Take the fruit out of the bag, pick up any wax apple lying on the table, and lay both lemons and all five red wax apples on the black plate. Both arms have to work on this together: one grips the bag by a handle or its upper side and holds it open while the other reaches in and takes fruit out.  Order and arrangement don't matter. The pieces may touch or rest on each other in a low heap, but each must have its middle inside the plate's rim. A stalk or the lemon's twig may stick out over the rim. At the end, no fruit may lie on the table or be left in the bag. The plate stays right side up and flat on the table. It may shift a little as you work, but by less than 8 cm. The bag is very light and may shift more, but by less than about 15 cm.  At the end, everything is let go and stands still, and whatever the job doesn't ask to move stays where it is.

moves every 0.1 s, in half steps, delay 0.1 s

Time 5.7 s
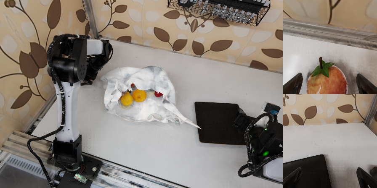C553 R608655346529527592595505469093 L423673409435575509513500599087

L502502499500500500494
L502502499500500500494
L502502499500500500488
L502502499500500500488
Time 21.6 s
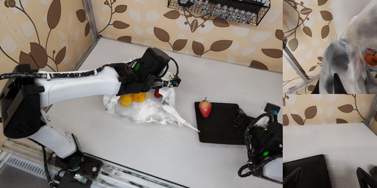C553 R608655346529528592595505469092 L507620383517545588466586462013

L481494512490502509491
L477498513491502511495
R484524488486494502500 L468502512487496512495
R468548478470488505500 L458502513485490513495
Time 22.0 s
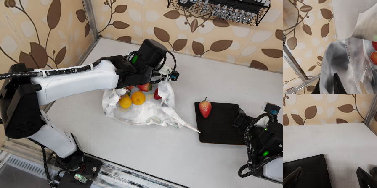C553 R608655346529528592595505469092 L504617386516547587467585459013

R431558458453472504500 L438494515483480512490
R400558440444460502500 L424488517480472510490
R372538430441448499500 L415484517481468506490
R360530424438442496500 L415482515484466503490
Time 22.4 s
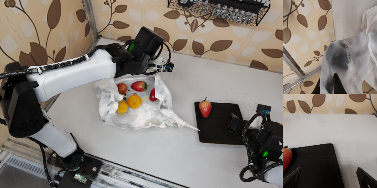C553 R598658342517542589598502481092 L497613390507553585470582451013

R358512430443438492500 L416490511488464502490
R362494439450440492500 L419496510490462501490
R373490447456446493500 L424502511490464501490
R384486454462450493500 L428502511489464499490
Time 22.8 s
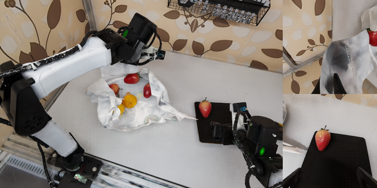C553 R575653336490558581599498514092 L486609394494557582482580443013

R400486461469456493500 L438502517491472497490
R413484468473462494500 L448500520493478496490
R430488475477468494500 L459502523494486495490
R439488479482474495500 L469504522495490497490
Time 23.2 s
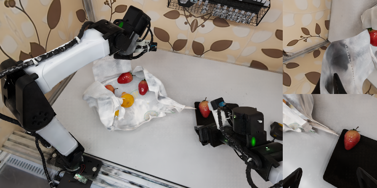C553 R558649332474568568593498537092 L477609398484560578493578438013

R456486486489480497500 L483504513498496499490
R467484493496486499500 L493502504
R482488497498492501500
R489490497
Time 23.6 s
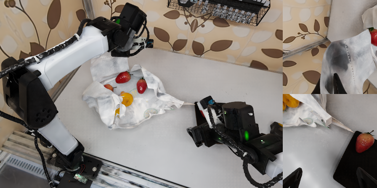C553 R551648330469572562589499546092 L475609400482561577495577437013

R493490498
R494490500
R494488500
R492488500
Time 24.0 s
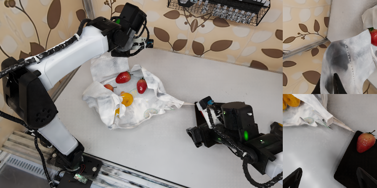C553 R551648330469572561589499546092 L475609400482562577495577437013

R494490500
R496496499
L498498499
hold
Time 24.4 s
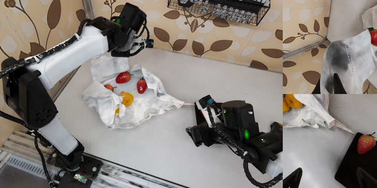C553 R550646330467572561588500547092 L475609400482562577496577437013

hold
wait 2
R486494510504502501492 L494498508
R472490519507504502492 L491498519500504500490
R431490527509500503484 L485498527
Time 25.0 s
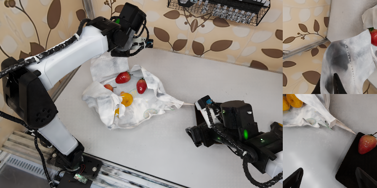C553 R548647330467573560587500549087 L474610401482562576495577436012

R400486537512498507485 L487500533
R368492547513492509490 L490502535
R354496555514488510500 L490504536
R360510574509490508500 L491510538
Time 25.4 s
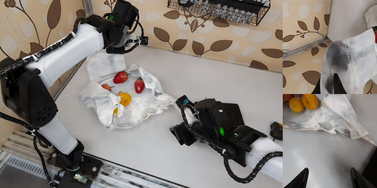C553 R530649332460573556581499558070 L470609404482562576495577436012

R371518583506490505500 L491514540503502497490
R391512602500498500500 L493520540
R404506609497502497500 L493522540
R410490617495504497500 L493528538
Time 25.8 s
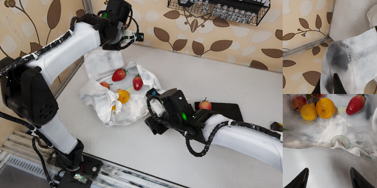C553 R508653345457574552576499565070 L466609409482561577496578437012

R419490612492506494500 L490532536
R424494592494506494500 L491536532496502501490
R424498573494508494500 L491538526
R424508513494506494500 L500532519
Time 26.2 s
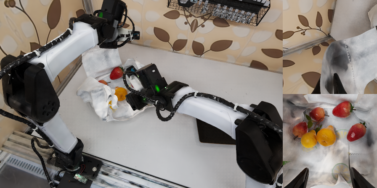C553 R490648366455572553576499565070 L462610413481561577497578438012

R421514466494506495500 L503530511
R423520427494502494500 L509530508
R422518421494502495500 L509530508
R429516432498500499500 L509528508
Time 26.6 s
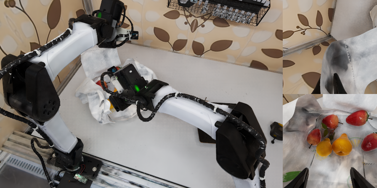C553 R474647360454573551573499568070 L461611414481560578496578438012

R438514441498500501500 L508528506
R502520480498500499500 L508526506
R558524518498502499500 L507522502
R600532541497506497500 L506520500494498495490
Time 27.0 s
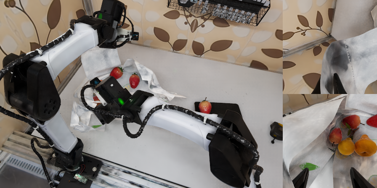C553 R465648349451574547569500572070 L462612415481560578494579438012

R618516550499506498500 L505518496494498495490
R595484544505504503500 L503516495494498495490
R570470531508502506500 L502516493494498495490
R548472519508500506500 L502514493494498495490
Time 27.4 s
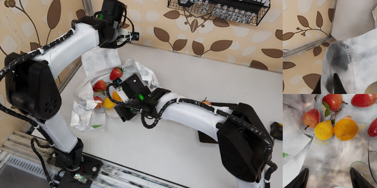C553 R483656356458578546573499568070 L462612416481559578494579439012

R539484511506502505500 L502514493494498495490
R525488507 L502514493495498497490
R519488507 L502514493493500498490
R512482507504502505500 L502514493494500500490
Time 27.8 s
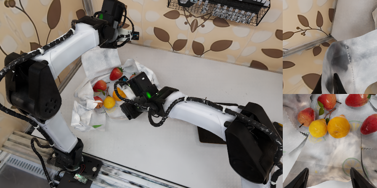C553 R487655357457578546573499569070 L462612416481559578495579439013

R512482505504502505500 L500514494
R512482505503502503500 L503512495
R512482507505502503500 L501512496
R510482505 L501512496
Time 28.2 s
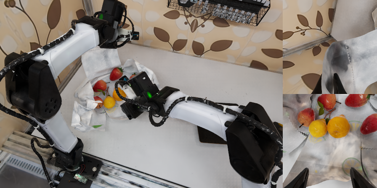C553 R488655357457578546572500569070 L462612416481560578496579439013

R507488504 L499512496
R502496501 L499512496
L501512496
R500506500 L501512496
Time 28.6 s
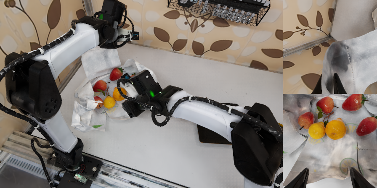C553 R489652358456576548573499569070 L462612416481560578496579439013

R500504500 L501512496
L501512496
L501512496
L501510496
L499512496
L501510496
L501510496
L501510496
R493506512501498502514 L499510496
R486508523503498503514 L498510494
R475520549506496505508 L501510496
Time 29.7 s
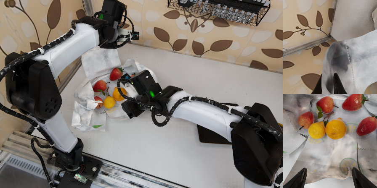C553 R489652358456576548573499569079 L462612416481560578496579439013

R466532573506496506500 L501510496
R462548589504496507500 L501510496
R465554590504496505500 L501510496
R463552578504496505500 L501510496
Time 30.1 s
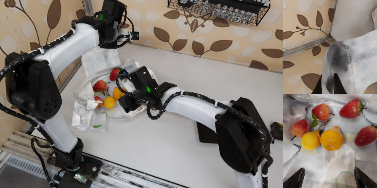C553 R485657368454573550572499569083 L462612416481560578496579439013

R464548567504498505500 L501510496
R462550553 L498510494
R461554545 L498510494
R465556538 L499510496
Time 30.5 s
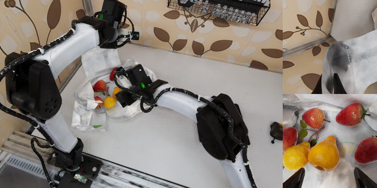C553 R480663379452571551572499569083 L462612416481560578496579439013

R468556533 L501510496
R475546527 L501510496
R479538521 L501510496
R488532510 L501510496
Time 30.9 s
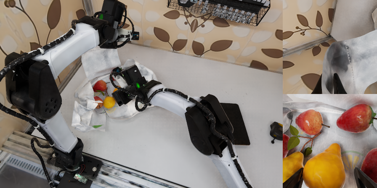C553 R475669384451570552572499569083 L462612416481560578496579439013

R493528504 L501510496
R498528499495498497500 L500510494
R498530499495498497500 L501510496
R499530496493498496500 L501510496
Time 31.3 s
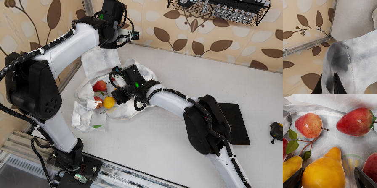C553 R474668385451569553572499569083 L462612416481560578496579439013

R499530496493498498500 L501510496
R499528496493498498500 L501510496
R501524496 L499510496
R501514498 L499510496
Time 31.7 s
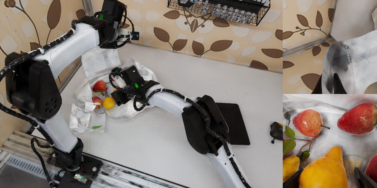C553 R474671385451571551572499570083 L462613416481560578496579438013

L501510496
R498494501 L501510496
R498492501 L501510496
R499494502 L501510496
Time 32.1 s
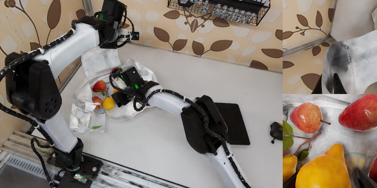C553 R474673384451572550571500570083 L462613416481560578496579438013

R499494502 L501510496
R499494502 L501510496
R501496502 L499510496
L499510496
L501510496
R500498500502502499494 L496512507498504499504
R500498500502502499494 L491512519
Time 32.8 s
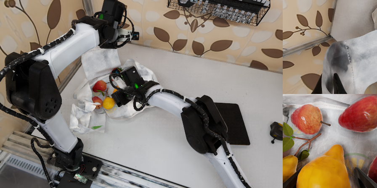C553 R474673385451572550571500570082 L462613416481560578496579438013

R500498500502502499488 L485518532
R502498501502502499488 L477524541499506498500
R502498501502502499488 L475528541498506499500
R502498501500500500488 L478530536498508499500
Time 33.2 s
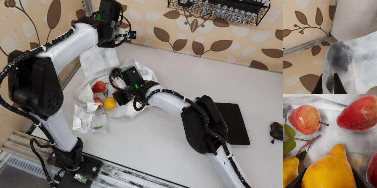C553 R474673385451572550571500570066 L458615420480560577497578438013

R500498500500500500488 L486524529500508500500
R500498500500500500488 L485500527506506506500
R501500498500500500488 L492484521507508510500
R503502497499500498488 L498482520507508510500
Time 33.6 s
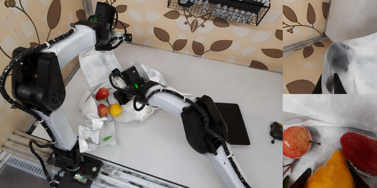C553 R474672385451571551572500570060 L454622422481565574502575434013

R510492486498500499494 L499482517507508510500
R518484478498500499494 L499482517507508510500
R535454462495500497494 L499482517507508510500
R544426451494500495504 L499482517507508510500
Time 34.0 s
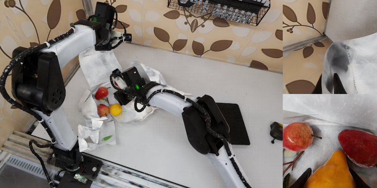C553 R475672384451571551572500570060 L454623423482565574502575434013

R544394447500500500500 L500480515507508510500
R542368452508502506500 L499478511508508512500
R553374434514504510500 L497476505505508511500
R563392412517504514504 L495476504505504511500
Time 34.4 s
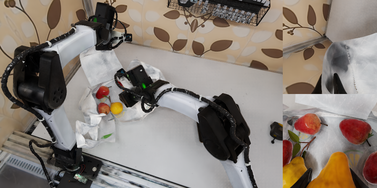C553 R483661374453573549572500570057 L455623424483565575500576435013

R588428392512508511504 L492480502505502509500
R596446389509512510500 L492480500504500507500
R611454405507524508500 L491482499504498505500
R625456422506538506500 L491484499
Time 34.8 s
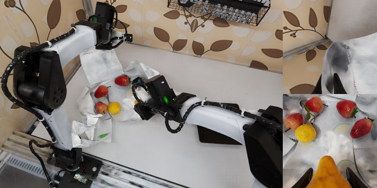C553 R501655354455574550574499567055 L455623425484564576497576435013

R640460457506546506504 L491486499
R650466486506548505500 L493486498
R664476517503554503500 L495488497
R667486527501556502500 L497490497
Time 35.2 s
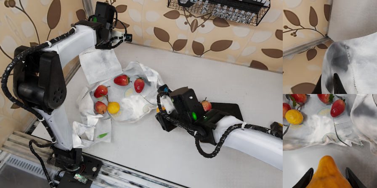C553 R523650345465572560586499551053 L455622425483563576496576436013

R664494530499554502500 L499492496
R662496530498552501500 L499492496
R662496532500550500500 L499492498
R661494535500550500500 L502494499
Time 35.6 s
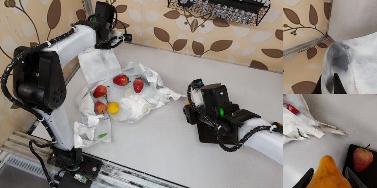C553 R551650351485573567597499523053 L454622425481563576496576436013

R658494531501548502500 L502494501
R656492532501548502500 L502496501
R641490537502544501500 L502494501
R626486543504540501500 L502496501
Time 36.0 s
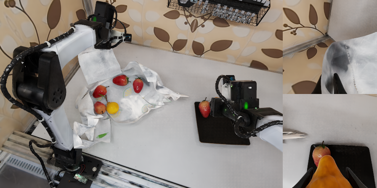C553 R578651355504574568600499495053 L454621425481563575496576435013

R600494547510532499500 L503496503
R584504548515526500500 L503498503
R552526541515516500500 L503498503
R529544535515508500500 L503498503
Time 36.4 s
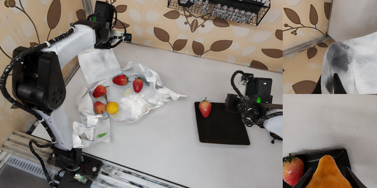C553 R594654359516574566598499478053 L454621424481563576496576436013

R512558519510504499500
R505564511506502500500
R506550506502502501500
R506536505502502501500
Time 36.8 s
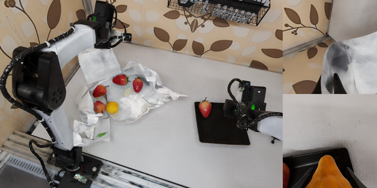C553 R596666359517574565597499476053 L454621425482563576496577436013

R504516507
R502506508
R503500510
R503498510
